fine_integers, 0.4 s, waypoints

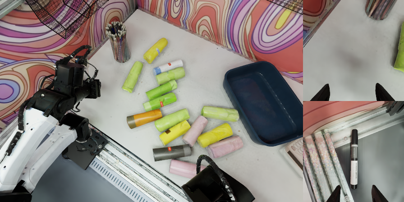R -70 -473 103, -20 -49 -85, -93 38 0, 43. L 176 379 109, 56 33 -76, 51 -86 0, 59. Camera 42 -5 699, 32 22 -92, 55 -84 -1
-7030,-47309,10277,14787,-22004,4194,4262,17557,37881,10916,-26830,-7322,-9990,5938

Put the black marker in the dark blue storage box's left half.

-7037,-47413,8883,14946,-22132,4150,4189,17956,37705,11442,-26824,-7024,-10539,6056
